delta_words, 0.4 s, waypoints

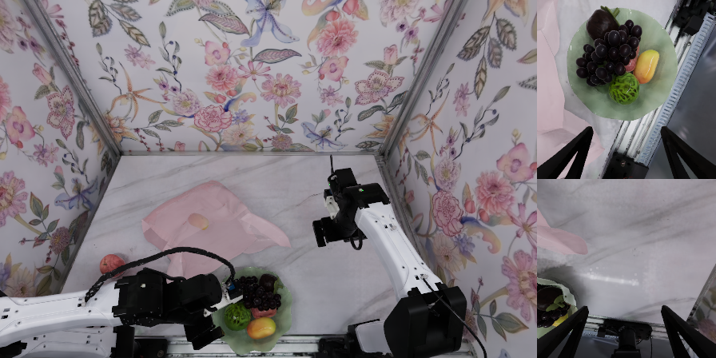R 190 713 382, -2 99 15, 98 -1 18, 92. L -127 746 188, 36 92 12, 42 -4 -91, 87. Camera 884, 0 77 64, 100 -1 0

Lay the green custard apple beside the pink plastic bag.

R right 0 tipaway 0 close 1 L right 5 down 17 away 8 tipaway 2 open 1
